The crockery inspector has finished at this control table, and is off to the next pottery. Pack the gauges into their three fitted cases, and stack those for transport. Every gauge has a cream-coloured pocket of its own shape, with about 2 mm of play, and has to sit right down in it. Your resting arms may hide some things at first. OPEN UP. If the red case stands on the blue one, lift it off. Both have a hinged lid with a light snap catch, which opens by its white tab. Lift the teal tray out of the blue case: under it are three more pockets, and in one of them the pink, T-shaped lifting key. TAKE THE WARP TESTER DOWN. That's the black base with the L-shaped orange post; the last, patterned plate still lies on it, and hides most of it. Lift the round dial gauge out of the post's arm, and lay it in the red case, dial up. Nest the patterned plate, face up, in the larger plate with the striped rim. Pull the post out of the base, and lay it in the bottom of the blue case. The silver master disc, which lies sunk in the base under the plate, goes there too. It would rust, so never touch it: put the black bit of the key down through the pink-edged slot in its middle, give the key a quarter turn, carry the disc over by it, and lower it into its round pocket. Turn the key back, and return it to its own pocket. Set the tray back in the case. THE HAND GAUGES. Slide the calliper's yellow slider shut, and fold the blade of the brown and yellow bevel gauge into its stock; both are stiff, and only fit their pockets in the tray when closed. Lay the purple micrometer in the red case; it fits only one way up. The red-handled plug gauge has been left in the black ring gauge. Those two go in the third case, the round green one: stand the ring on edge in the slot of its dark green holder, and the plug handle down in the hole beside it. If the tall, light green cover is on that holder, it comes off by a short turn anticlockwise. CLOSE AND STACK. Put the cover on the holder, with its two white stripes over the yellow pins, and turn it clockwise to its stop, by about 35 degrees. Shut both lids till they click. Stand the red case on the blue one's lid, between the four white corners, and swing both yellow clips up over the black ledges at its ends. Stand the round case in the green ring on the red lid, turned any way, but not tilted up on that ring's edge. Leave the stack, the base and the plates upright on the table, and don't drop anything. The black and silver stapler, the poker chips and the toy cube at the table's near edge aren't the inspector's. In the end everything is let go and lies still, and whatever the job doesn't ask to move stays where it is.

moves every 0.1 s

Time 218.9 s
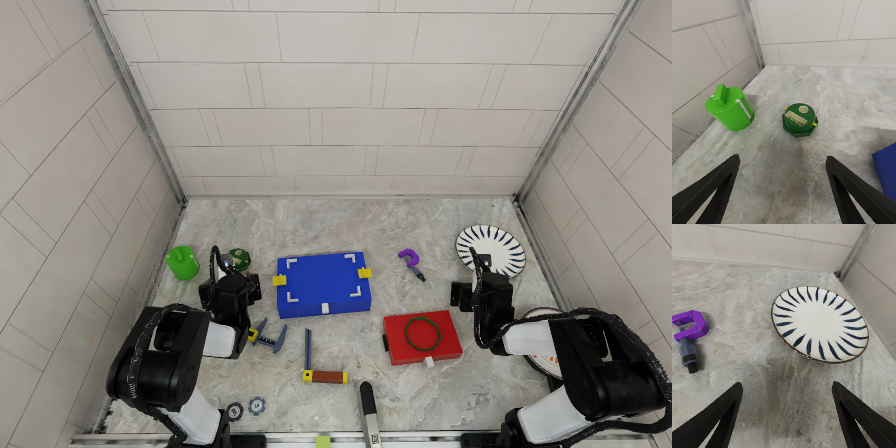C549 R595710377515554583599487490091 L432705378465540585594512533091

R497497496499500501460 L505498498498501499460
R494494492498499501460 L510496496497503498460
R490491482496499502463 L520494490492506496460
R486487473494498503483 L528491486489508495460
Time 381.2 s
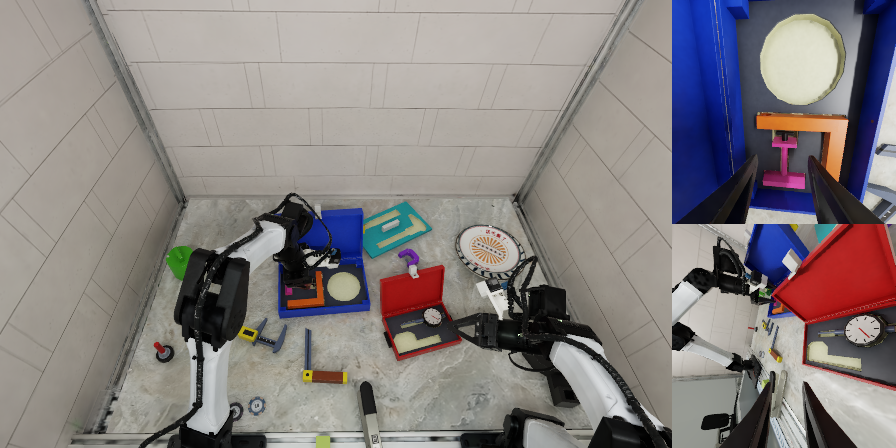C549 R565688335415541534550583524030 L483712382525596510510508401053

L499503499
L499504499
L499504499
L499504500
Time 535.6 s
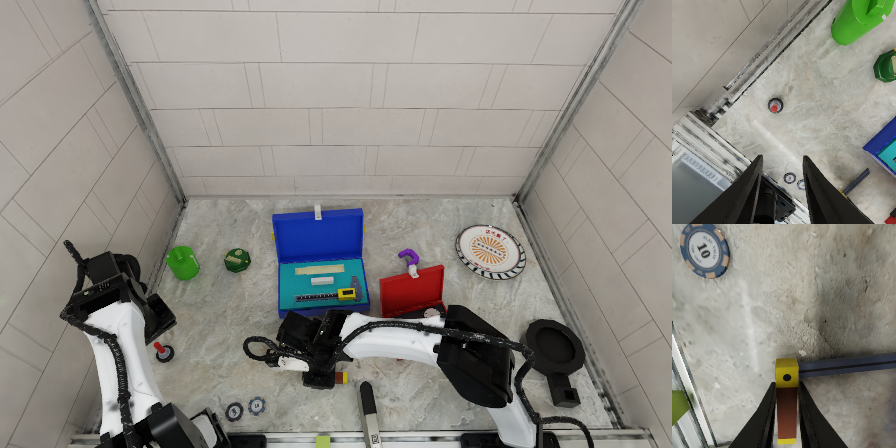C549 R490719319481598500505501600022 L408682329482596521570497572042

R505480498 L514504494496502495460
R504474498 L527509487492504491460
R502471499 L535512483490506488480
R502469499502494499490 L542515481489507485500
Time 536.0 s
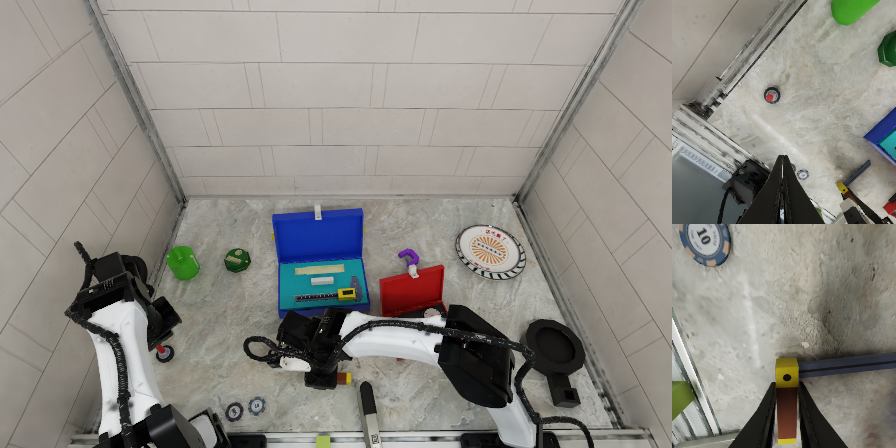C549 R492718318485599499505502600022 L413684326489598516572497569000

R502469499504488499490 L546517478488507484500
R502470499505485498490 L546516478488507484500
R504471497506481498490 L547515478488507484500
R504471497507479497490 L548514478488507484500
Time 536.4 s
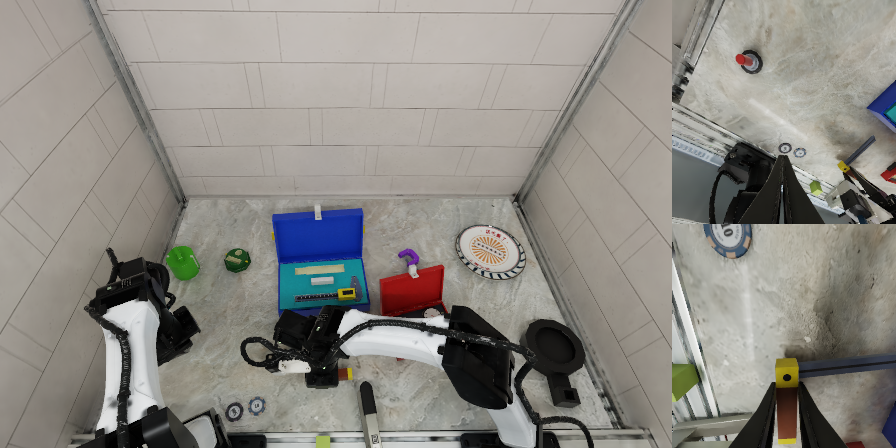C549 R493715318488599500495500600022 L424688322502600507577494563000

R505472497507480497490 L544513480489506485500
R504471496507480498490 L544513479489505484500
R505472496507479497490 L545514479488505484500
R505472496507480498490 L543513479488505485500
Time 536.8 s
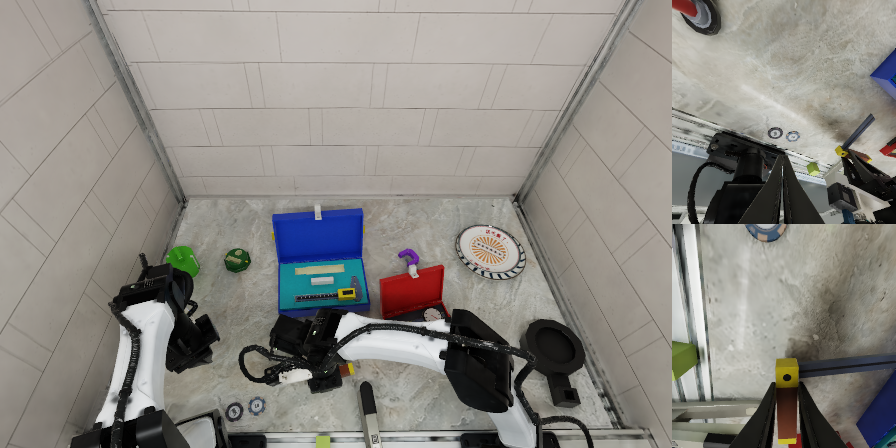C549 R494712316494600503474495597022 L438693318516599497582489556000

R506472495507479498490 L545513479487505484500
R507473494507479498490 L546513479487505483500
R507472495507480498490 L544513479487505484500
R508472494507480498490 L545512480487505484500
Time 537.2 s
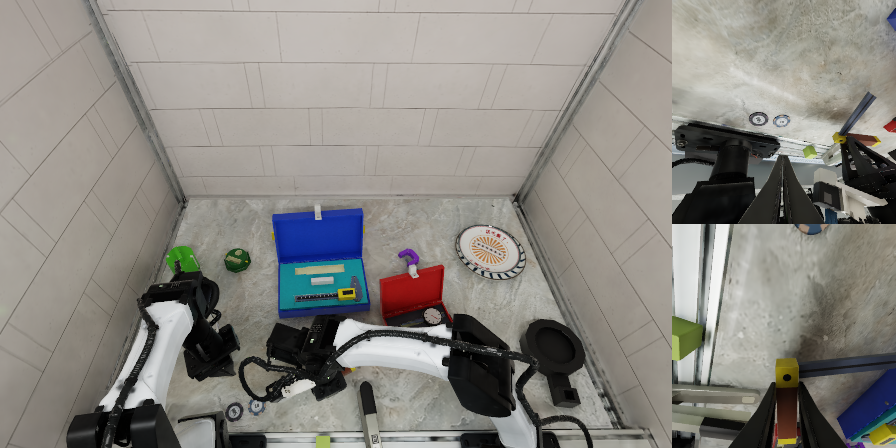C549 R496711314498600507457493590022 L450697313528595485585483550000

R509473493508479498490 L545512482488505483500
R509475494507480498490 L544511483488504484500
R512477492507479497490 L544512482488504484500
R515481492507479495490 L542510483488505485500
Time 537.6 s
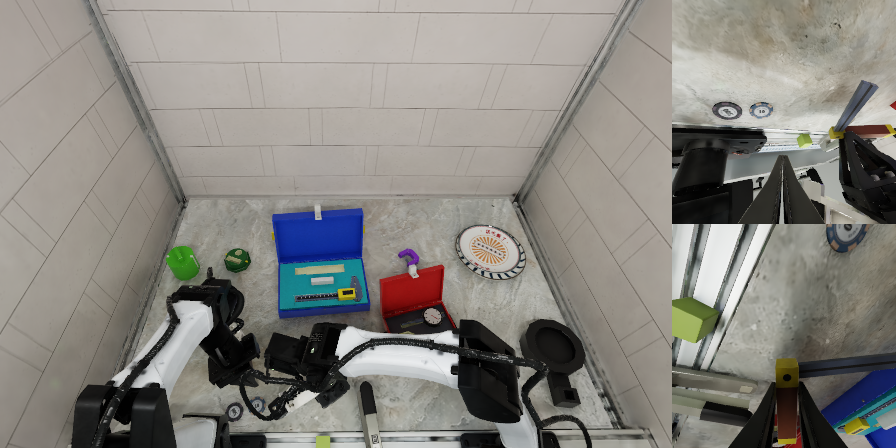C549 R496708311498599512440489580021 L462702309538588472586476544000

R516483493507481495490 L537508484489504486500
R515484494506482496490 L530507484489503489500
R513484495506484496490 L524506483490503491500
R512483496505486497490 L520505482490504493500
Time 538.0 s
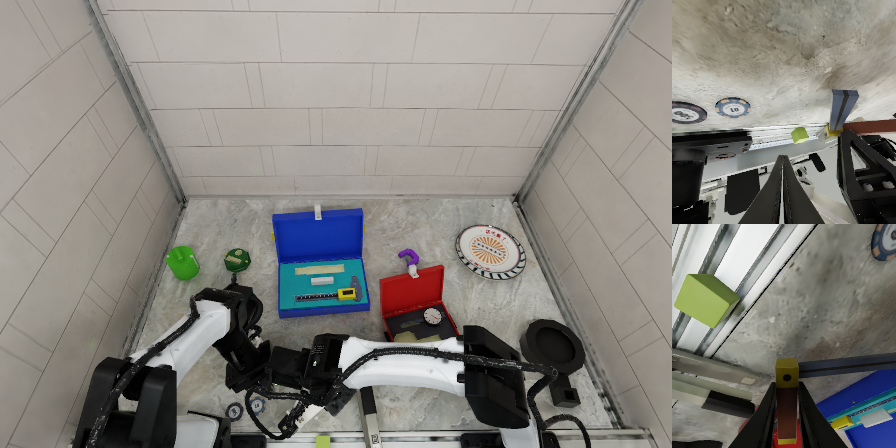C549 R499708308501599517428489568021 L470705306543582464587472540000

R510483496505487498490 L517504482490503495500
R510484497504490498490 L513502484491502496500
R510484497504490498490 L509500487493501497500
R510484496504491499490 L506499489493499498500
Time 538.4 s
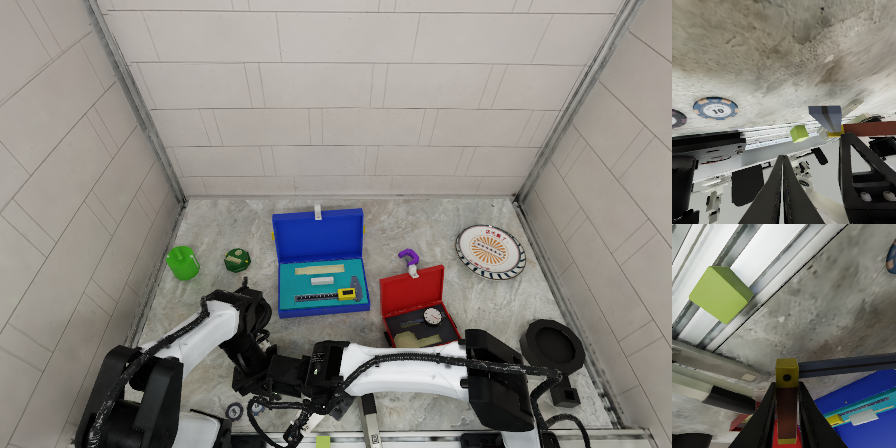C549 R500708307502598519422490561021 L473706304544580460588471538000

R512485495504490498490 L504498489494499498500
R511485494503490498490 L504498489493499498500
R508484495503491499490 L503498488493499498500
R508485498503494500490 L503498488493499499500
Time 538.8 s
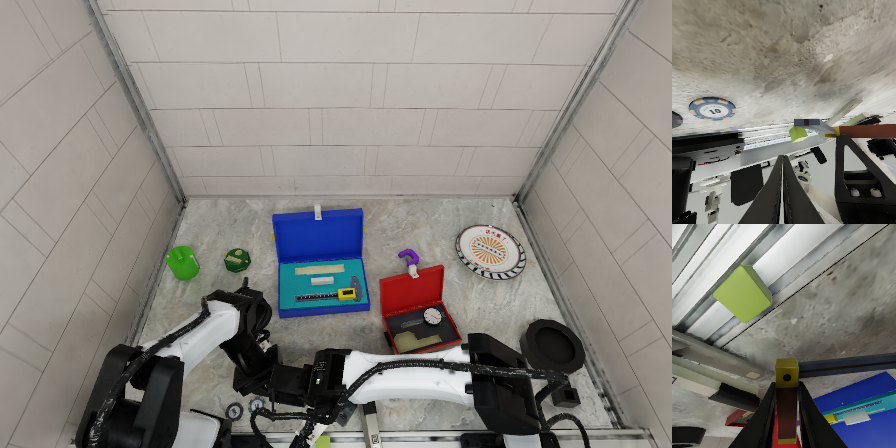C549 R502708305503598521417491555021 L473706304545579459587470539000

R507485500502496500490 L502498489494500499500
R506484502502497501490 L502497492496500500500
R504484502502497501490 L500498494497500500500
R505484502502498501490 L500498496
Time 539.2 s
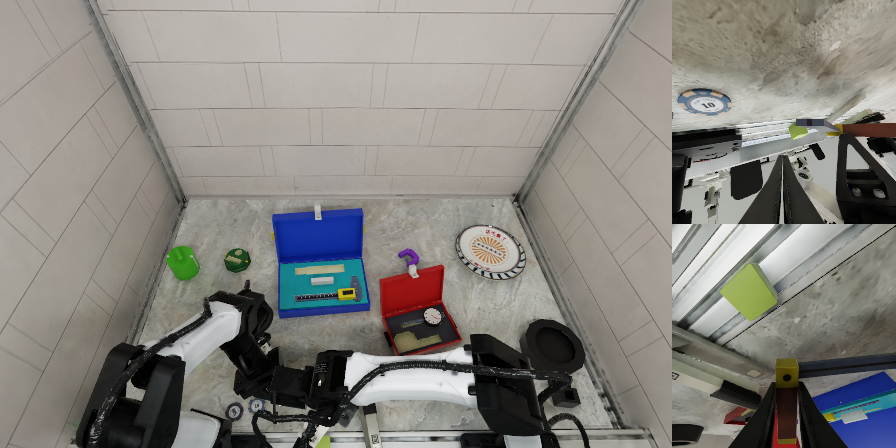C549 R502707305503597522416490553021 L474706302546578457587471539000

R505486501 L499499497
R505492500
R504498500
R502501500
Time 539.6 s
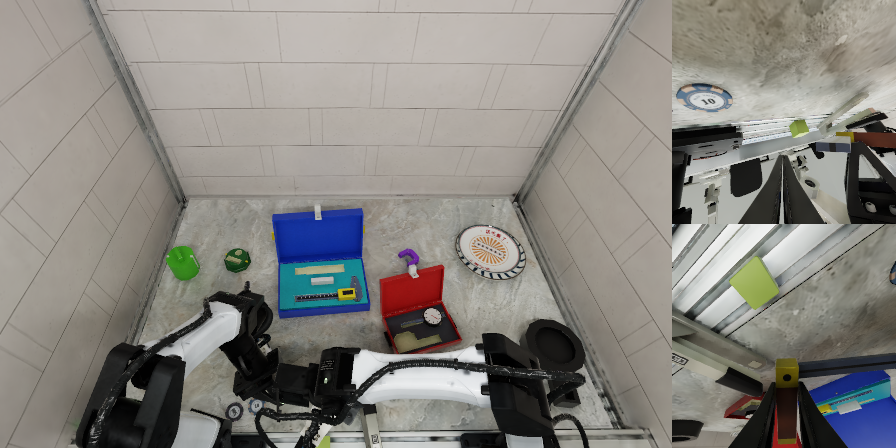C549 R503704305502597523415489552021 L474706301546577456587471540000

hold
hold
R499502500
R499502500
R499502500
R499502500
R499502500
R499501500
R499502500
R499501500
R499501500
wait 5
L502508506500501498500
L504515512501503495500
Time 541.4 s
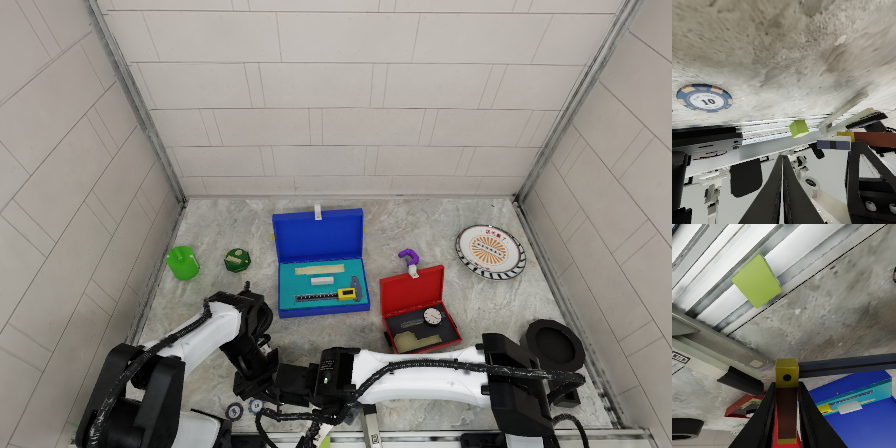C549 R504704305502597523415489552021 L474706301546577455587471540000

L506520515501502496500
L507521517501501497500
L512507521500499498500
L516494525498499499500
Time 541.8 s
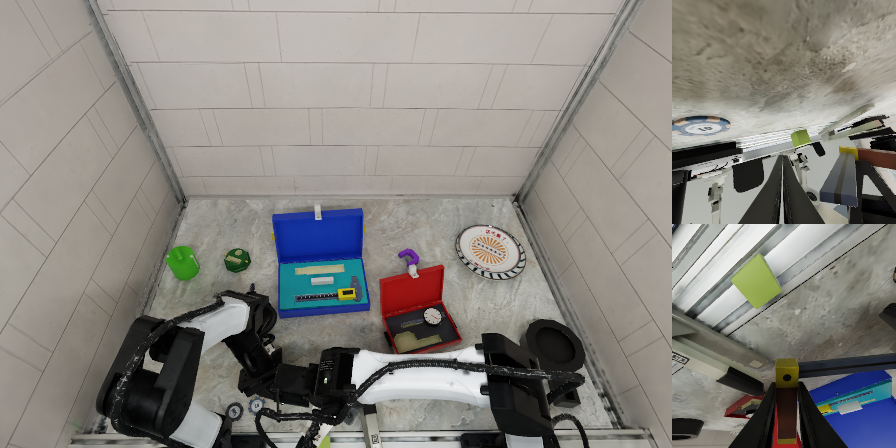C549 R504704305502597523415490552021 L475711304545576452588473539000

L523485533
L528480535500497498500
L532481530499497498500
L534482525497496498500
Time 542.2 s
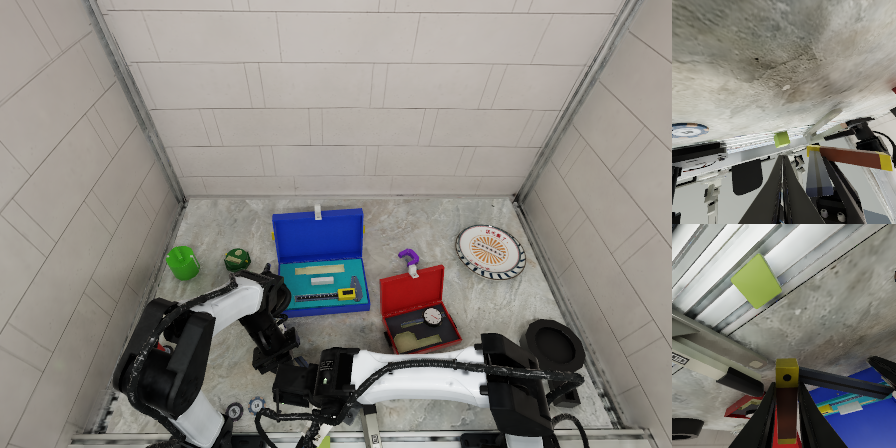C549 R504704305503597523415490552021 L482707314544577454588472538000

L534482524497497498500
L533482524497497498500
L528481526497498498500
L525481527497499498500
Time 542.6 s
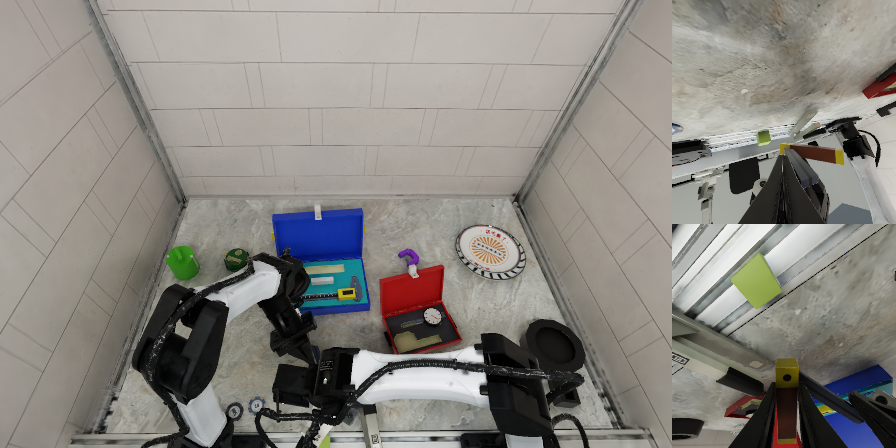C549 R504704305503597523415490552021 L491702322545577454588472538000

L529483525497498498500
L536485521498497498500
L530489512497497498500
L531491507498496498500
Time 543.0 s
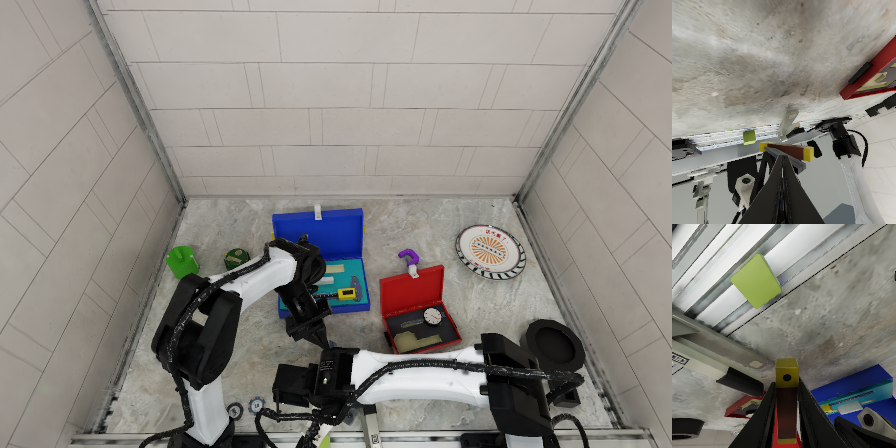C549 R504704305503597523415490552022 L498699327544577454588472538000

L531493505498496498500
L534494505499497497500
L534495505500497496500
L530497505501497496500
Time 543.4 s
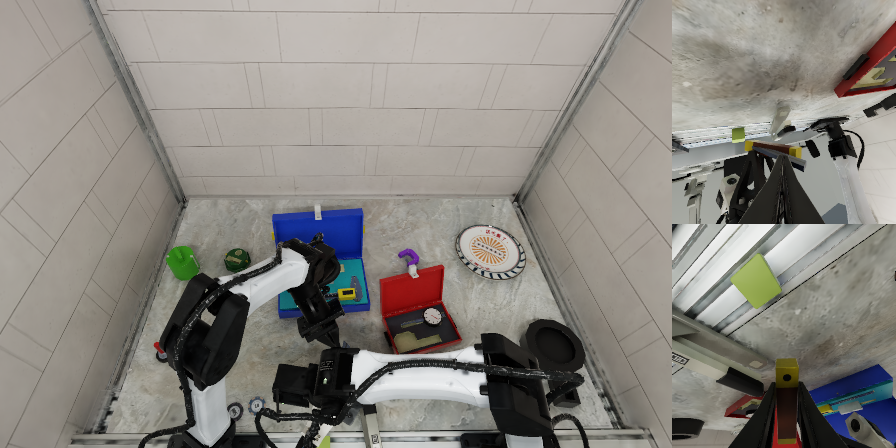C549 R504704305503597523415490552022 L505698326544576453588474540000

L526497505501498496500
L524497506501498495500
L521497507501498495500
L519497506501499495500
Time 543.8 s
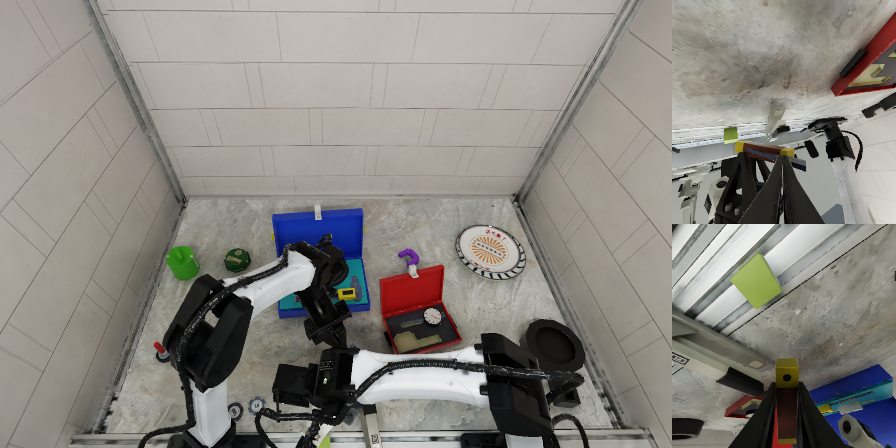C549 R504704305503597523415490552022 L508698325544576453588474540000

L519497504502500495500
L519497502502501495500
L519497502502501495500
L516497503501501496500
